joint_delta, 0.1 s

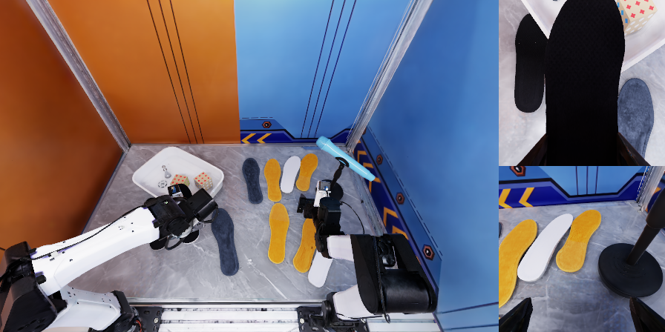R joints 1 89 21 43 5 3, 381 -313 81, 91 -8 -41, -9 -100 -1, 92. L joints -47 86 67 -61 -29 -67, 254 147 143, 47 23 -85, 40 -91 -2, 64. Camera -61 -64 788, 65 0 -76, 0 -100 -1

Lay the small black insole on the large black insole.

L540436456514515543459
